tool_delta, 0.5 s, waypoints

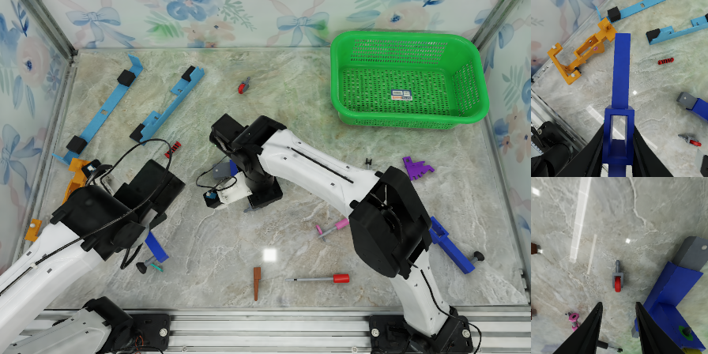R -21 774 286, -2 100 -1, -38 1 93, 44. L -258 673 209, -31 87 38, 78 1 62, 30. Camera 844, -1 92 39, 100 1 0

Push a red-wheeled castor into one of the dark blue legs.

R500498556499501500497 L500500500500500500470
